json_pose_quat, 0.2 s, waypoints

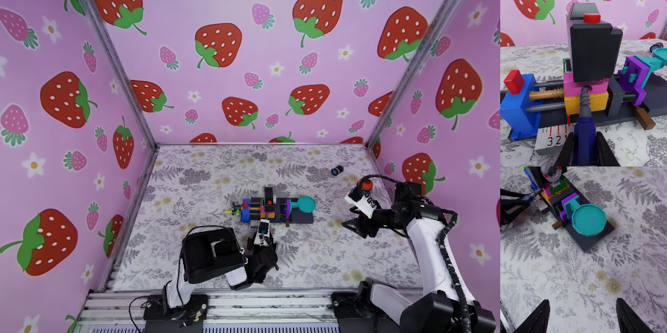R 231 -272 182, 42 52 -74, 77 -63 -1, 63. L 252 7 61, 96 -20 -20, -21 -98 0, 20. Camera -123 66 883, 64 0 -77, -1 -100 0
{"right": {"position": [0.231, -0.272, 0.182], "rotation": [0.157, -0.844, -0.399, -0.321], "gripper": 0.063}, "left": {"position": [0.252, 0.007, 0.061], "rotation": [0.067, 0.772, -0.081, 0.627], "gripper": 0.020}}

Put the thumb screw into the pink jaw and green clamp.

{"right": {"position": [0.231, -0.271, 0.182]}, "left": {"position": [0.250, 0.003, 0.070], "rotation": [0.052, 0.800, -0.051, 0.596], "gripper": 0.000}}
